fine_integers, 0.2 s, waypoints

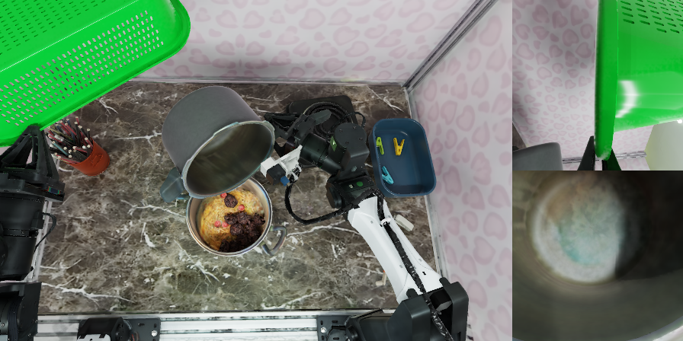R 457 -65 291, 57 81 -16, 24 3 97, 49. L 342 302 482, 100 -4 7, -7 0 100, 8. Camera 150 0 920, 31 -5 -95, -1 -100 5
45739,-6457,29130,8508,20342,18288,4891,34177,30168,48233,11823,11282,12137,780

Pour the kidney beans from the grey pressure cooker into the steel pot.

45851,-6551,29358,8957,20255,18530,691,34171,30168,48242,11841,11285,12127,0
